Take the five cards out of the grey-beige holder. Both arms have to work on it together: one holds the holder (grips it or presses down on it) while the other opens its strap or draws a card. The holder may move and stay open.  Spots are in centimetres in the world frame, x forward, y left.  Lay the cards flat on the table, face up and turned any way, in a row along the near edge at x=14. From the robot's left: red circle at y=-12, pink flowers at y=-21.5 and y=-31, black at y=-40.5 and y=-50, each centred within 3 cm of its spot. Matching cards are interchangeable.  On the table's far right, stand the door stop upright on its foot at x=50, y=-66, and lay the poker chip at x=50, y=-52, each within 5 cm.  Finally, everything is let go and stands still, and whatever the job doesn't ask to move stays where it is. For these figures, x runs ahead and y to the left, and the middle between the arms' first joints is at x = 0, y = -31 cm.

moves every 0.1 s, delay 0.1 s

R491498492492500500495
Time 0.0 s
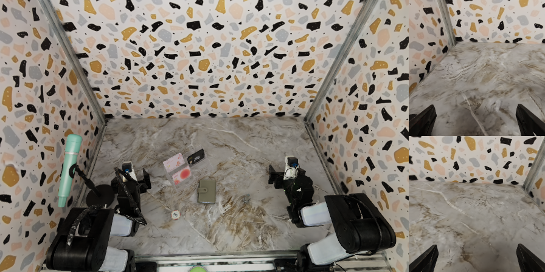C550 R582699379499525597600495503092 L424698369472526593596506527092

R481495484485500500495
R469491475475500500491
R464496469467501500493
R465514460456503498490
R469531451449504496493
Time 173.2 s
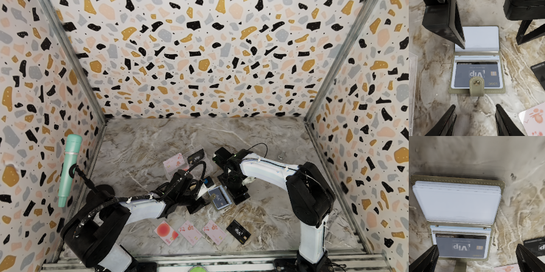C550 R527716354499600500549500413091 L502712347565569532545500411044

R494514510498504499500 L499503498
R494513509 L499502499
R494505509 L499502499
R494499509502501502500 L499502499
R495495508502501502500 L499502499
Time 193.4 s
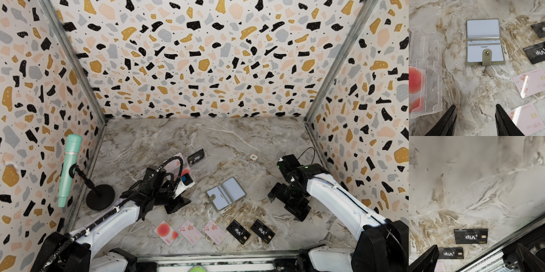C550 R574703332500600498573499431091 L483700343563570534547499412044

done
